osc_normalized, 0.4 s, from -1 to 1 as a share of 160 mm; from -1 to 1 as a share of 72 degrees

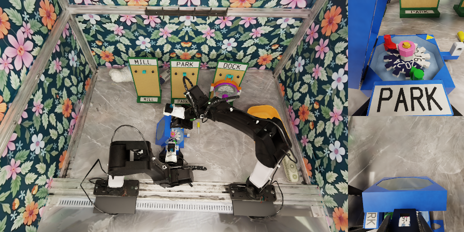R 265 55 164, 1 68 -73, 100 -2 -1, 30. L 183 61 34, 93 -2 -37, -3 -100 -1, 66. Camera -187 37 990, 51 2 -86, 3 -100 0

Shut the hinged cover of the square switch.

[-0.005, -0.219, -0.206, 0.024, 0.003, 0.002, 0.40, 0.000, 0.000, 0.000, 0.000, 0.000, 0.000, 0.45]
